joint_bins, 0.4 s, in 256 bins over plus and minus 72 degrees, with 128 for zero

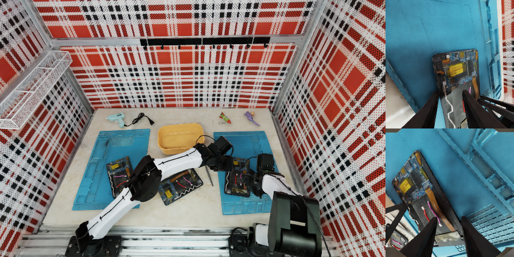R joints -10 75 28 -22 -9 33, 253 -322 23, 37 10 -92, -61 -73 -32, 43. L joints -57 152 131 -35 9 -46, 334 -240 26, 18 -54 -82, -28 -83 49, 42. Camera -135 -86 873, 65 2 -76, 1 -100 -2

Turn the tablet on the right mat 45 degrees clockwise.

128 128 128 128 128 128 126 126 131 133 127 127 129 124
